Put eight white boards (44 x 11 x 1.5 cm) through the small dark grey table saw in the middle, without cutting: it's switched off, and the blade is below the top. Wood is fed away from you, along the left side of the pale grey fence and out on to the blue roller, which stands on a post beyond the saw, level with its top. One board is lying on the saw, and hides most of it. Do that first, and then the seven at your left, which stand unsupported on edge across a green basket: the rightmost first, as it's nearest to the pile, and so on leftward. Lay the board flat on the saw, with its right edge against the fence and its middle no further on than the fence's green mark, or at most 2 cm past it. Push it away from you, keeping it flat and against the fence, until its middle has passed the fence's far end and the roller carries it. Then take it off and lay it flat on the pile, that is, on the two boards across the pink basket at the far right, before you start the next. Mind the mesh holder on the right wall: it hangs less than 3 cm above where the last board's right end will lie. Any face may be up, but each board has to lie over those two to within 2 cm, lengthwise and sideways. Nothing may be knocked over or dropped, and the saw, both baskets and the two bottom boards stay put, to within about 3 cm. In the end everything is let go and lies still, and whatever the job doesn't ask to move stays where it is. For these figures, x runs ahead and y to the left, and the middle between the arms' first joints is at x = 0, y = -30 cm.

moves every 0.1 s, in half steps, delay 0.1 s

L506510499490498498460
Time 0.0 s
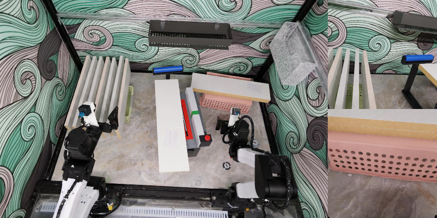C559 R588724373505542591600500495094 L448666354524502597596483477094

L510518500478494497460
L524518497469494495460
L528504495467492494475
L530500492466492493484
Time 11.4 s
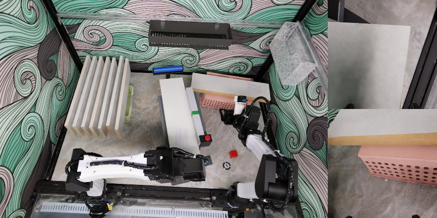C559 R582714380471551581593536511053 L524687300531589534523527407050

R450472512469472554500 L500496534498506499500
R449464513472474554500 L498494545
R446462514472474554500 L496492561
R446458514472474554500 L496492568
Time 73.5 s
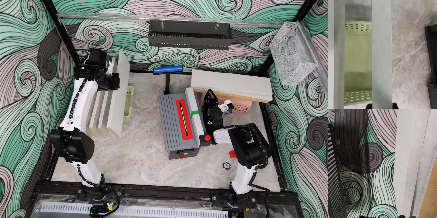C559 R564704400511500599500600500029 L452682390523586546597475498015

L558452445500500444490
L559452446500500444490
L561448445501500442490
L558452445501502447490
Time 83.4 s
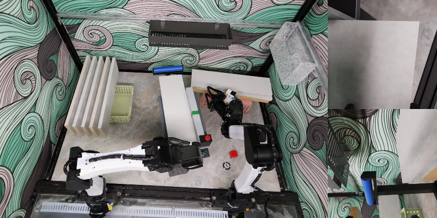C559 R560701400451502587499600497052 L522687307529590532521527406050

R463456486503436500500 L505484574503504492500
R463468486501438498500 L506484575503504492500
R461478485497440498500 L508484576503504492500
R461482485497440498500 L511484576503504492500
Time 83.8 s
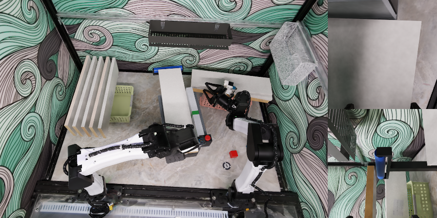C559 R555693400428499569498600500052 L519687318528590532520527406050

R459478486497442498500 L514484578504504491500
R459478489498442499500 L517486580502502490500
R455482491498446499508 L517486580502502490500
R450484492498450499508 L518486583504502491500
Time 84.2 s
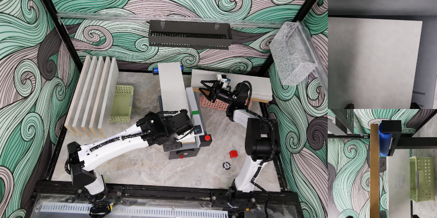C559 R549690400412499547499600499054 L517687328528591531520526406050

R444488490496456499505 L518484583504502491500
R432486489497460500500 L518484583504502491500
R425488492498460499500 L517486585504502491500
R424492501498458499500 L512488584504502491500
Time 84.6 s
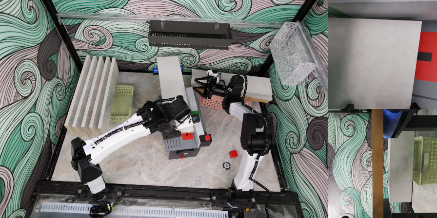C559 R539689400404499527499600499060 L517687339528591531520526406050

R432492506498464499500 L511488576504502491500
R439494506498468499500 L512488567504500491500
R452496503497480500488 L512480545503500492500
R462494503498488499488 L513474526503500492500
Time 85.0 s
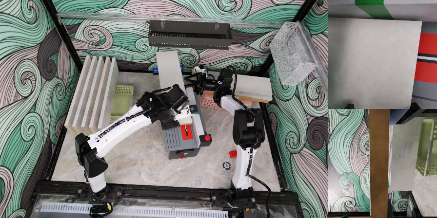C559 R527688402400499509499600500057 L516686349528591532521526406050

R477494501497496500493 L511462508503498492500
R491490503 L508454499501498491500
R499490504 L510454492501498491500
R501490506 L507466490
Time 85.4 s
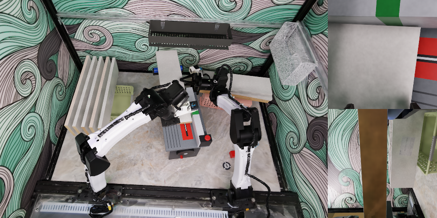C559 R523689401400499505499600499048 L516681350530589534521528406050

R501490506 L508478486
R501492506 L509484487
R502492504 L510484490
R502496501 L510488492
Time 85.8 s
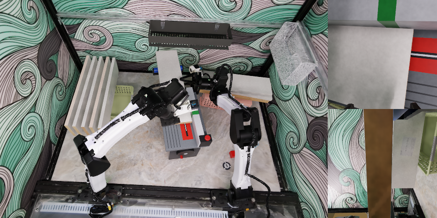C559 R523688401400499505499600499048 L516676348531589535521529407050

R502500501 L510488492
L511488491
L512492494
L511496498
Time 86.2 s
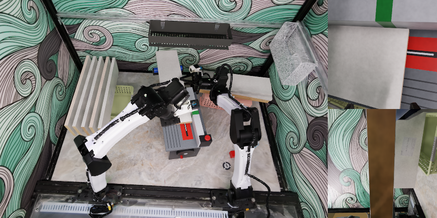C559 R523688402400499505499600499048 L516674346531589534521529407050

L512500501
L512500504
L512500504496498495500
L513500502496498495500
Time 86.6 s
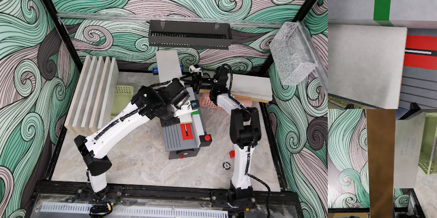C559 R523688402400499505499600499048 L516674346530589534521529407050

L510500502
L509498501
L506498499
L504498498
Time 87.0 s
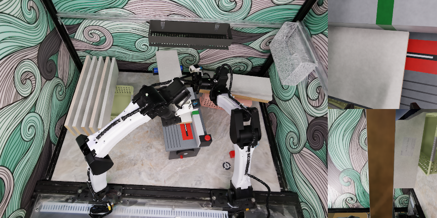C559 R523688402400499505499600499048 L517674346530589534522528407050

hold
hold
hold
hold
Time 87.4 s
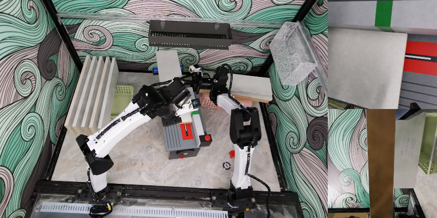C559 R523688402400499505499600499048 L517674346531589533523527406050

hold
R500500500500500500460
R500500500500500500460
R500500500500500500473
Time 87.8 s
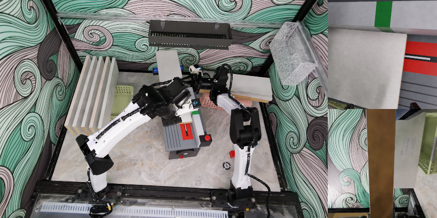C559 R523688402400499505499600499022 L517674346531589533523527406050

R500500500500500500485
R500500500500500500485
R500500500500500500485
R498478499
R497456498
R494446498
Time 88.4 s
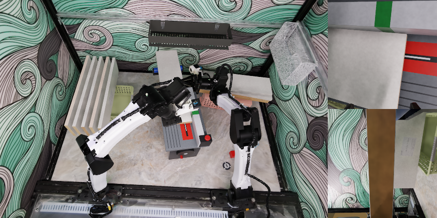C559 R523688402400499505499600499015 L517674346531589533523527406050

R492434497
R493438495
R495442494509500501490
R496444492512500501490
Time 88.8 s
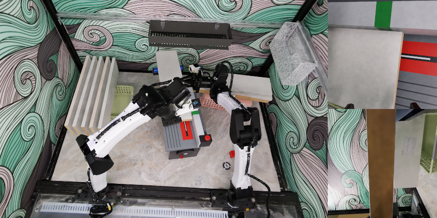C559 R523686403400500505499600494015 L517674346531589533523527406050

R496446492512500501490
R497446491513502502490
R495446489513500502490
R497448491513500502490
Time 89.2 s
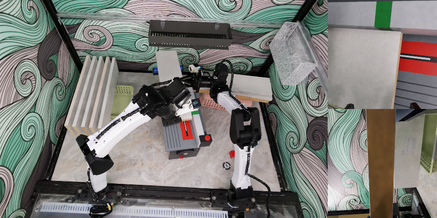C559 R523686403400500505500600493015 L517674346531589533523527406050

R497448491513500502490
R500450490513500502490
R501454491513500502490
R502466494510500502490
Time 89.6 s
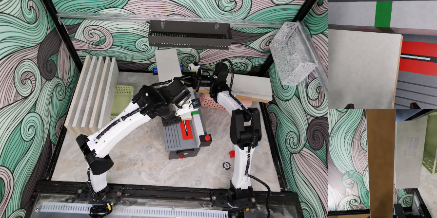C559 R522683402400500505500600495015 L517674346531589533523527406050

R501486498
R502504501
R500512503
R500514503
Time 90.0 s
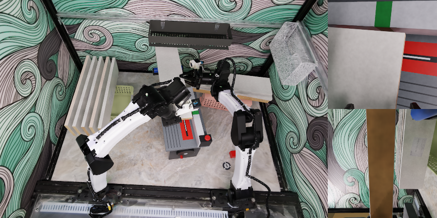C559 R522678401400499505499600500015 L517674346531589533523527406050

R500514503
R500516503
R500516503
R500516503
